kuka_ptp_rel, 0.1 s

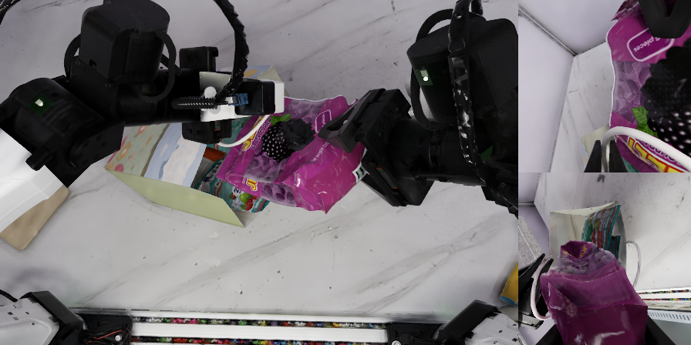R joints 38 71 90 -71 -12 76, 203 -92 313, 32 54 -78, -44 -64 -62, 59. L joints -36 78 75 -30 27 55, 279 6 299, 33 -80 -49, -84 -2 -53, 4. Camera -2 -4 788, 35 1 -94, 3 -100 0

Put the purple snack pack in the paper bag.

R: PTP_REL {A1 0.34, A2 1.26, A3 -0.31, A4 1.17, A5 0.02, A6 0.26}
R: GRIP(56.4)
L: GRIP(1.4)
